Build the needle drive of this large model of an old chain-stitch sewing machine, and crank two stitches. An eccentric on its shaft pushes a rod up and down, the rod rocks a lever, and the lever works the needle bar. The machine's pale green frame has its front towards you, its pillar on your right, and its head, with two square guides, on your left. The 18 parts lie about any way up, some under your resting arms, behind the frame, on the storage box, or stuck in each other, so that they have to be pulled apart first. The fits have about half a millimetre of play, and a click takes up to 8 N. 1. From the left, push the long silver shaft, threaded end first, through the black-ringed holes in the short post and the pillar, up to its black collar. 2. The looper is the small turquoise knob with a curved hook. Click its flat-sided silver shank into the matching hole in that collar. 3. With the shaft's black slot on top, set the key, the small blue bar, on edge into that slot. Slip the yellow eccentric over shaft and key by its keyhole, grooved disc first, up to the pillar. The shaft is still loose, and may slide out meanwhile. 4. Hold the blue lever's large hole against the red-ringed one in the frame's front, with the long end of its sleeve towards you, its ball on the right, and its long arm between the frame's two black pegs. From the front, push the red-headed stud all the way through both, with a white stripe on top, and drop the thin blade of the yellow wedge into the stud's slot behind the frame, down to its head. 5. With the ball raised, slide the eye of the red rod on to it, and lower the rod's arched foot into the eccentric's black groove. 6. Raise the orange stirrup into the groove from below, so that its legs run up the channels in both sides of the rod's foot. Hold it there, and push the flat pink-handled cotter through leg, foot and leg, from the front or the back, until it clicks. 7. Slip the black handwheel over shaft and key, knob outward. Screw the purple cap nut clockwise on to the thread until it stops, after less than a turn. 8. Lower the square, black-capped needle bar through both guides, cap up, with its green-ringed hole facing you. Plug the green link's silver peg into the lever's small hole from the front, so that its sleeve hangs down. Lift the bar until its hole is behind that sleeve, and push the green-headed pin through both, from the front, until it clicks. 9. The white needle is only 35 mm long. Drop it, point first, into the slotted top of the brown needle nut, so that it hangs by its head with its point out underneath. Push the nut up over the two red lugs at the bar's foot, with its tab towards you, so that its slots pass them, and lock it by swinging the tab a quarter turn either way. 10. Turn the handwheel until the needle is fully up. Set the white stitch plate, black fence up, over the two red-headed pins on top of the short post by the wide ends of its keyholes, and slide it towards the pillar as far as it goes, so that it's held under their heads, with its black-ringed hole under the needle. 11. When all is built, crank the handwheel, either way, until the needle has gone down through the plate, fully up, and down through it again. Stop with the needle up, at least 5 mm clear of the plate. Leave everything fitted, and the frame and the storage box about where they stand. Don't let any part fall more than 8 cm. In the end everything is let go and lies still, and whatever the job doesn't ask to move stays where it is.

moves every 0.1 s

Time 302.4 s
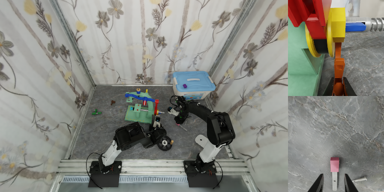C551 R568716357497600504566499575032 L526716363515528595599501485014

R498519503
R498516503
R499516502
R499517501
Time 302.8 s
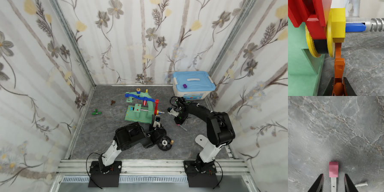C551 R567718357497600506566498575032 L526716363515528595599501485014

R499519500497501499500
R499520499497501499500
R499520499497501499500
R499516499497500499500
